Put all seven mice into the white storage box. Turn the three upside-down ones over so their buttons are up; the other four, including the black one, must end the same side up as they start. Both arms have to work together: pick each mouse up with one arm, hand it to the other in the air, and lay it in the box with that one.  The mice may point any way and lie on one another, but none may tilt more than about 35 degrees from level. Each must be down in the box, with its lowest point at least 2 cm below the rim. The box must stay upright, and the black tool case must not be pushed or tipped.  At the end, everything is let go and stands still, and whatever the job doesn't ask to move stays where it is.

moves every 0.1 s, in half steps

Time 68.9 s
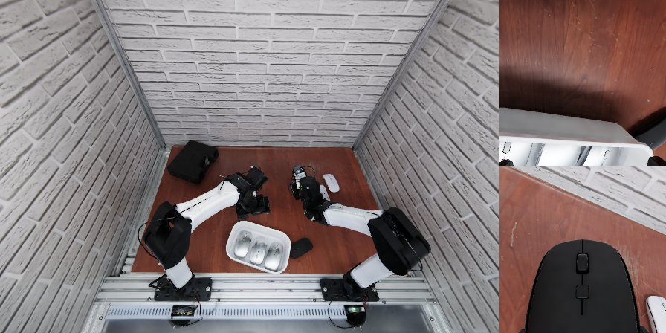C551 R561685387506540591590458513060 L511689345534594508593466513083

R478424445531476473490 L539438567516474449500
R474432443531476473490 L542434569518474448500
R468444444531476475490 L545432568518476448500
R464450448531476475490 L545428568518478448500
R455460455533476478490 L547424568518482452500
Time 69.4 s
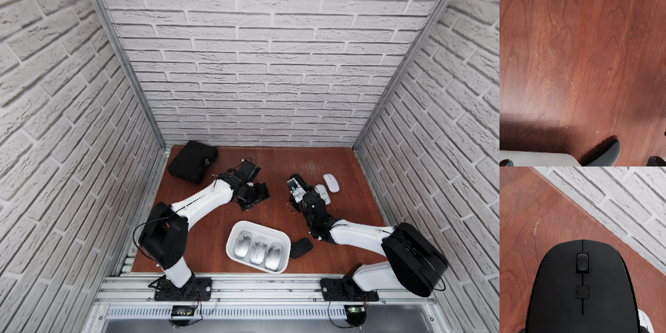C551 R556683374495531595575439524060 L514683357550584522580446525083

R450466460533478480490 L549422568517486456500
R445468470529484489490 L553426564514492465500
R444472477525492495490 L557428565513496473500
R459472487520498502490 L548442552510500479500
R467472490515502506490 L541458533506502483500
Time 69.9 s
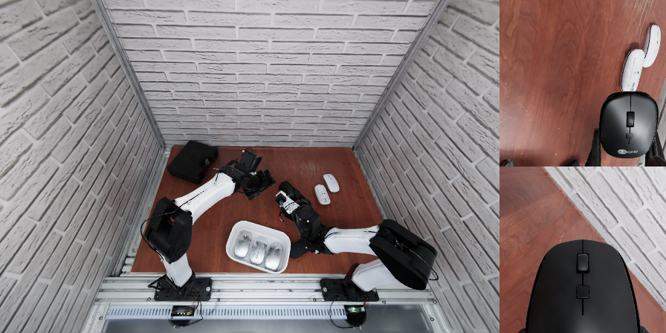C551 R546685367486524596564428527060 L520676368557577530572436527083

R472470495513504510490 L534468518504504486500
R468474494511504509490 L535470514504504486500
R468474496511504511490 L535474510504504486500
R474466501511504513490 L530476505503504488500
R473460503512504516490 L526476505503504488500
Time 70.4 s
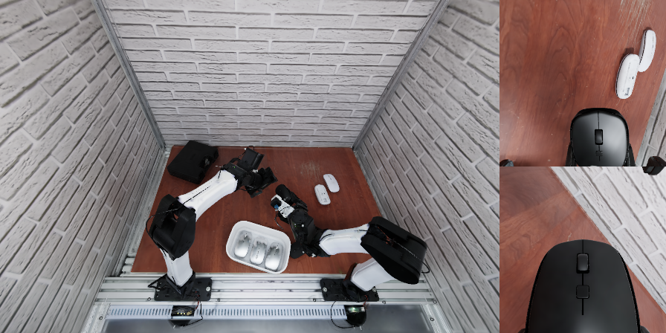C551 R542688365487524596562426527060 L522676370557576531571435528083

R473456503512504516490 L524472505505504489500
R470460503510504515490 L524472503505504489500
R470462503510504515490 L524472503505504489500
R473462503508504515490 L524472503505504489500
R479464504508504515490 L522476503505504489500
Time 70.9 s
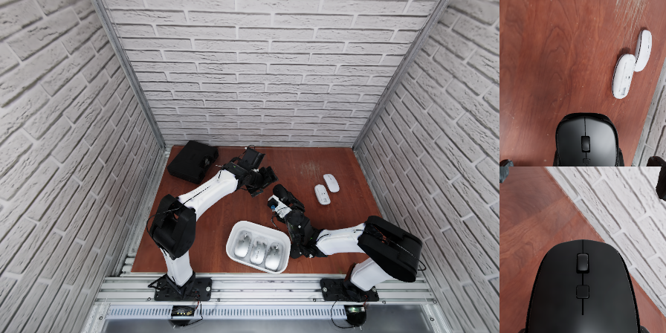C551 R539687364487523597562426526060 L523674371558575531570434527083

R483464504508504515490 L516482502503504490500
R485468504508504515490 L510488501503504492500
R485468504506504515490 L506492501
R485468504506502515490 L502494500
R485466504508502515490
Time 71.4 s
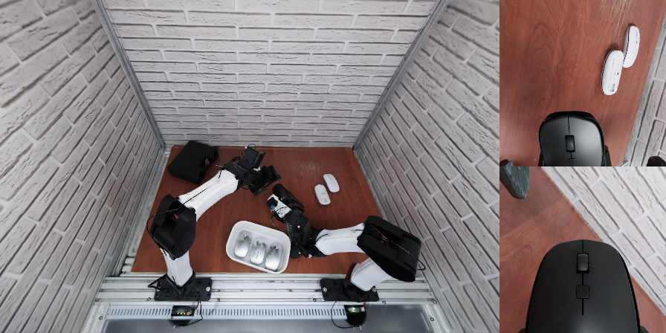C551 R539686364487522597564427525060 L525672371562572531568431525083

R489470505507502513490
R494478503505502509490
R498484502503500506490
R498490500
R500492500
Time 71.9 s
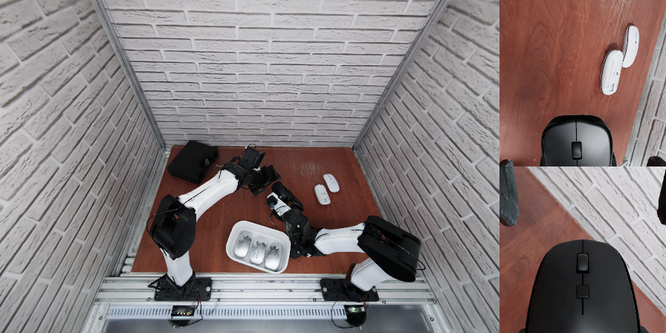C551 R537683365488519597567429522060 L525672371562572531568431525083

R500494500
R500496498
hold
hold
hold
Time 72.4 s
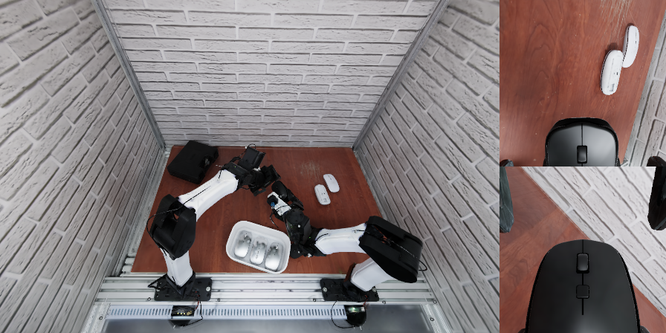C551 R537682365487518598568430522060 L525672371562572531568431525083

R500504498
R500504498
R500504498
R500504498
R500504500
R500504498
R502504500
R502504500
R502504500
R502504500
R502504500
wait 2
L512512499500498502500
L522520499
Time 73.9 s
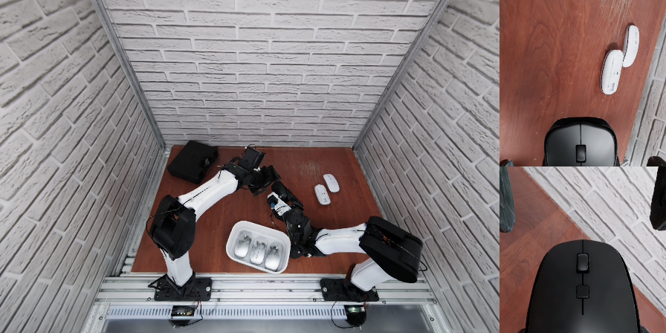C551 R537682365487518597568430523060 L526672370562572531568431525083

L530526499
L526524503
L521530508
L519536512
L521542510498496504500
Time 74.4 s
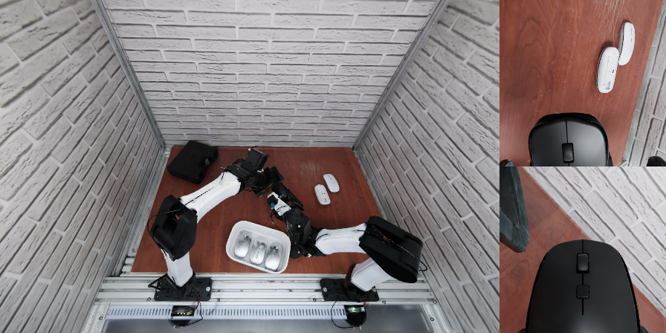C551 R537682365487518597568430523060 L529672369563571532567430523083

L523546509496496504500
L521544508496498504500
L519540508496498504500
L519540508
L517536508
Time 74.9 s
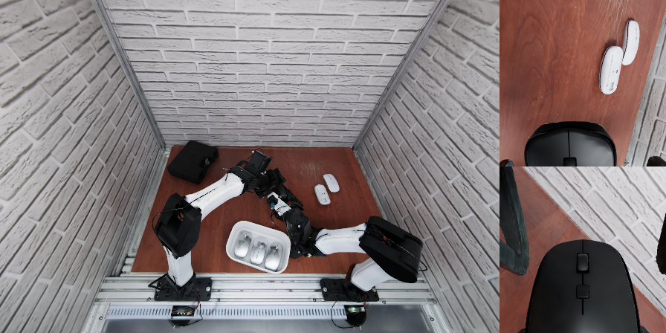C551 R537682365487518597568430523060 L531675369562572531568430524083

L515532508
L511528509
L509528509
L509528509
L507524507
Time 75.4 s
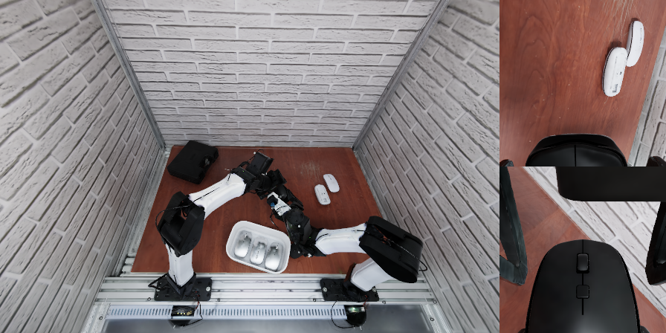C551 R537682365487518597568430523060 L532679370562573531568431525083

L506510505
L504498502
L502492502
L502494502
L500494502
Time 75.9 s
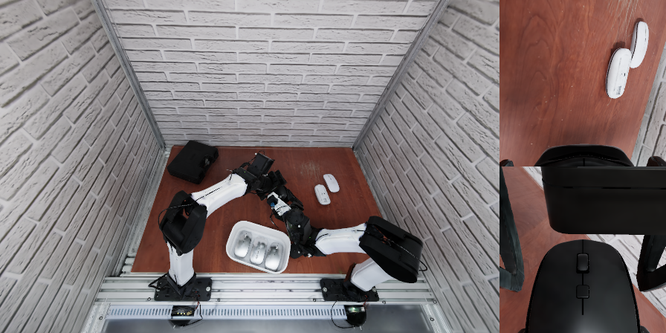C551 R537682365487518597568430523060 L533680370561573531569432526083

L500494502
L500494502
L500494500
L500494502
L500494500
L500496500
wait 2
L500498500500500500461
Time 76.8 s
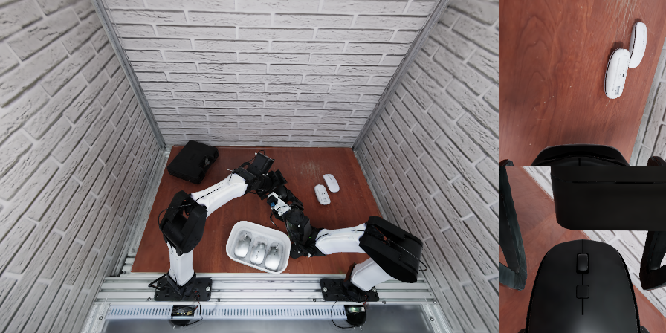C551 R537682365487518597568430523060 L533679370561573531568432525074

L500498500500500500461
L500498500500500500480
L500498500500500500487
L500498500500500500487
L500498500500500500487
R500500500500500500522
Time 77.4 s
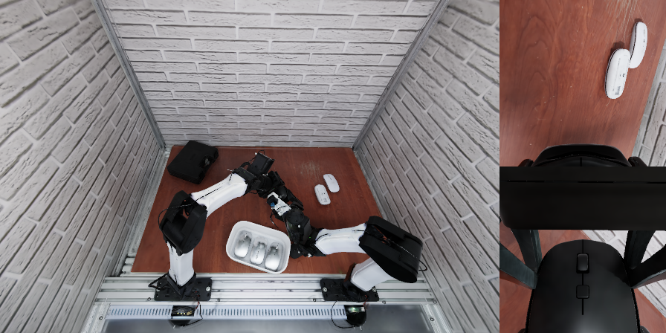C551 R537682365487518597568430522062 L533679370561573531568432526059

R500500500500500500522
R500500500500500500517
hold
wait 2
R502498484 L498504518
R503496470 L496506536
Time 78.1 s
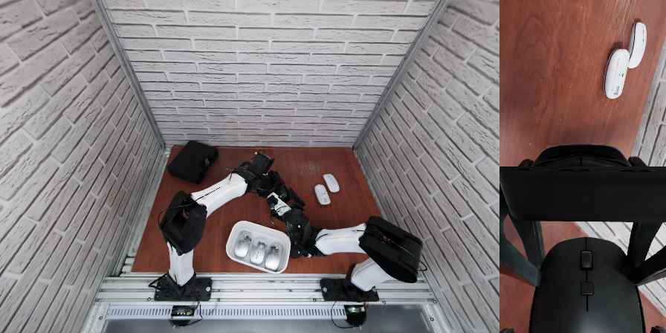C551 R537683364487519597567429523081 L533679371561573531568432525059

R516496466 L492508555
R528492469 L482514566
R542498487496506504494 L476508533504510504490
R550504502493508505494 L476506485505524511490
R553508514485512510500 L485508452506538517490
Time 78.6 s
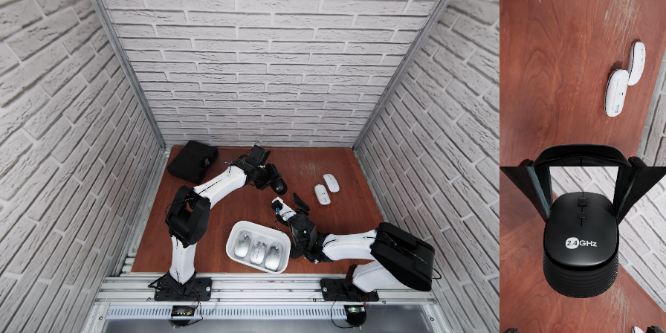C551 R543683360488520597567430523076 L530679379559574532571433523059

R554516520479514512500 L491504443508548519490
R548520520472512515500 L493498443512552519490
R542522519470512517500 L496488443514556520490
R536518520470512519500 L500484446514558520490
R534514520470512519500 L500488446514558520490
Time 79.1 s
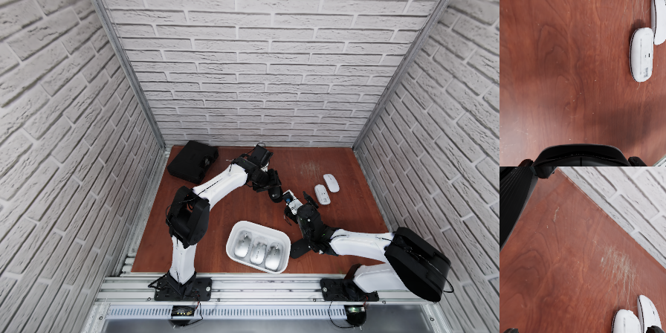C551 R554688365496535594574439526076 L529679372556580521582443498059

R534514520470512519500 L498498443512558521490
R534514518470512519500 L495512441509558523490
R532514518470512519500 L495518441507558525490
R532514516470512519500 L494522445507556525490
R530512516472510519500 L492528447507556527490
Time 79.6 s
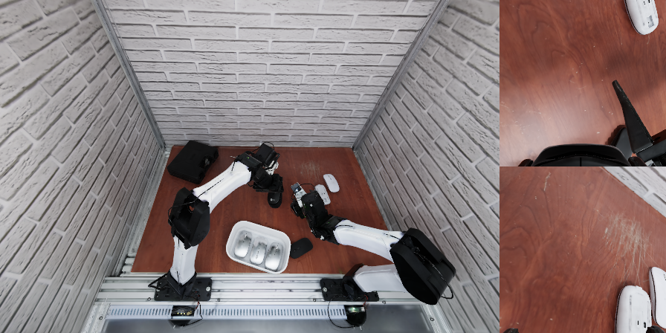C551 R562691370501551586582450528076 L529677364551585511583454467059

R530512516472510517500 L490532448507554529490
R528514515472510517500 L488532450507554529490
R526516515472510517500 L488530450509554529490
R526520515472510515500 L488528450509554529490
R527520513472510515500 L487528452508554531490
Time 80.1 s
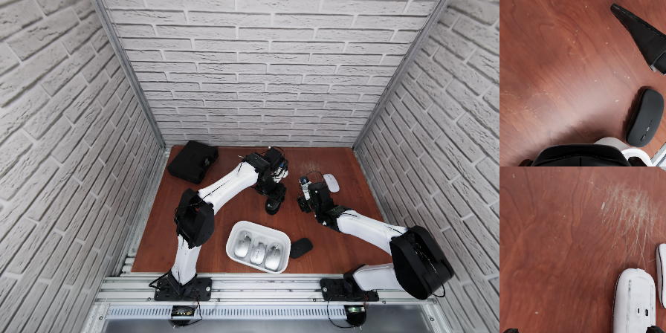C551 R570694374504564577588462528076 L529678356541591504574470439059

R527518513472510515500 L487528454508554531490
R525514513472510515500 L483530454506552531490
R525514513474510515500 L481532454506552531490
R523514511474510513500 L481530454506552531490
R523516509474510513500 L483528456508552531490
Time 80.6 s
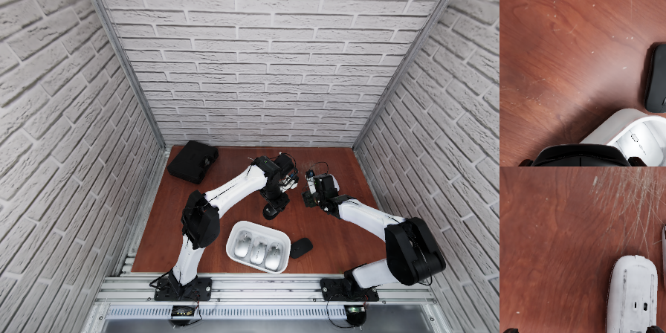C551 R576698378504575567593472525076 L529680349528596501555485418059

R523516509474510513500 L483528456508554531490
R523514511476510513500 L483528458508552531490
R523512509476510513500 L483528458506552533490
R521512508476508513500 L482528460506552533490
R521512506476508513500 L482528460506552533490
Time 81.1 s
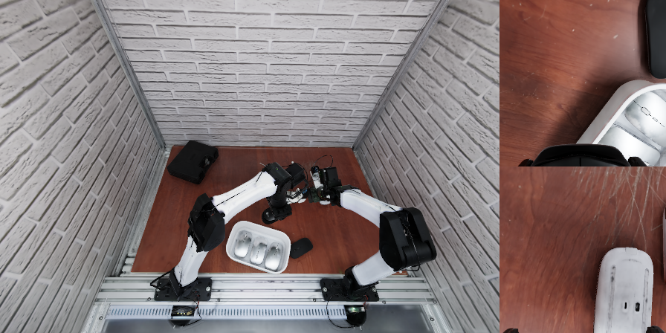C551 R582701381504583556596481522076 L530682342515599503529499404059

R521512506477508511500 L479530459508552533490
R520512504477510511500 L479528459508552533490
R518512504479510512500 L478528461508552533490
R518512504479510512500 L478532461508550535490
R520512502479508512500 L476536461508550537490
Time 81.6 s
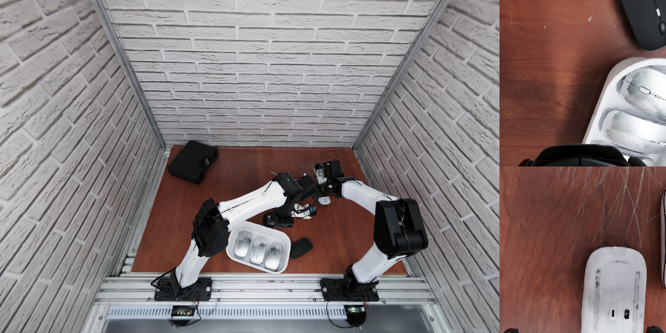C551 R586704384502588547598488518076 L531682335505599510498510400059

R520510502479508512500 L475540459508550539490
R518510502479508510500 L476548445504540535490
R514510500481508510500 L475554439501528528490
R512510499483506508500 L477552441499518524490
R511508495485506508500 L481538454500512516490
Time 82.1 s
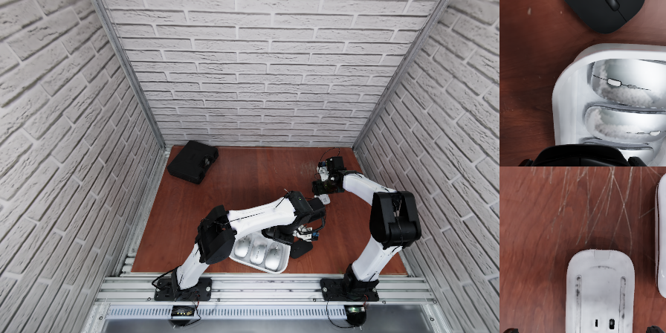C551 R590706386501592539599493514076 L531690325492599513476510404059

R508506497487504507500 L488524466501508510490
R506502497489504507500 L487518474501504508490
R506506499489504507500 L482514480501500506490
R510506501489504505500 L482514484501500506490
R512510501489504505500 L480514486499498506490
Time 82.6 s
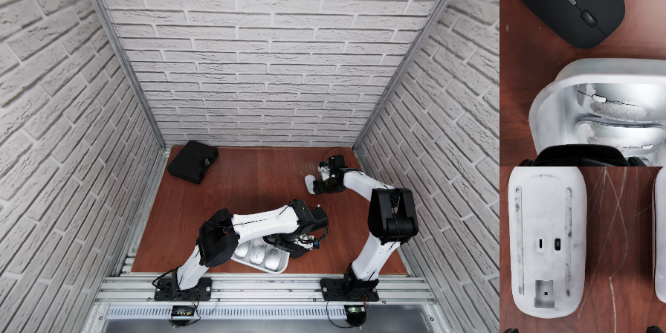C551 R592708387500594535599496512076 L532694321492599514472511405059

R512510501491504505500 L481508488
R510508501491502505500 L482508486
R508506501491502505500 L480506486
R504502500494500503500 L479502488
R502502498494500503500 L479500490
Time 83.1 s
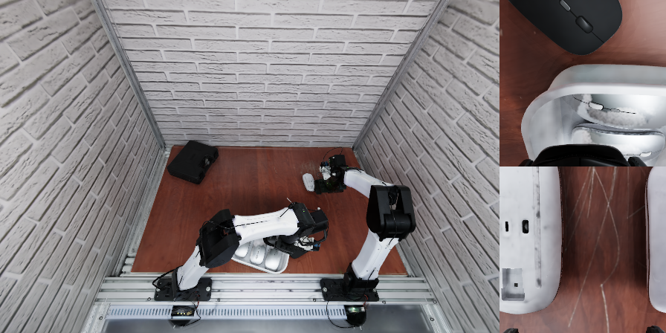C551 R594710389499594533599497511076 L532695320492599514473511404059

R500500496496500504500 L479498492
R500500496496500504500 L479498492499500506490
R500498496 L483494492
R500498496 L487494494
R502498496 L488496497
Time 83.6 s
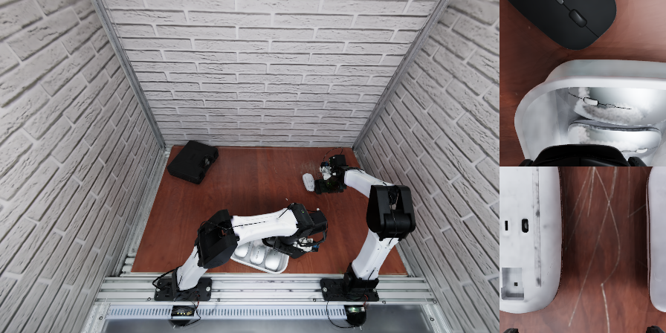C551 R594710389499595533599498511076 L531695319492599514473511404059

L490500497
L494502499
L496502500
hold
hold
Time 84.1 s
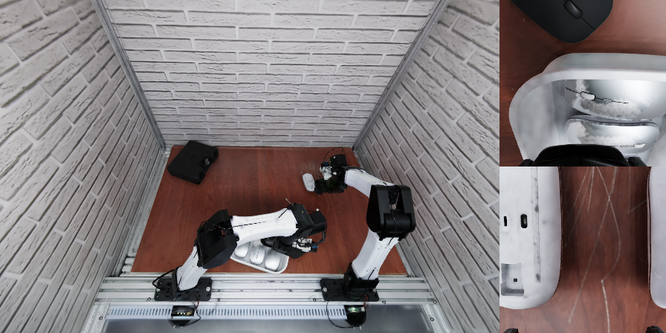C551 R594710388498595531599499511076 L530695319490599514473510404059

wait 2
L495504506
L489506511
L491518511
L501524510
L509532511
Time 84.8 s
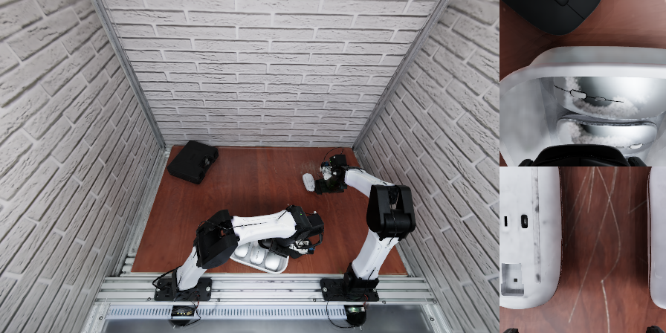C551 R594710388498595531599499511076 L527698318487598513472509404059

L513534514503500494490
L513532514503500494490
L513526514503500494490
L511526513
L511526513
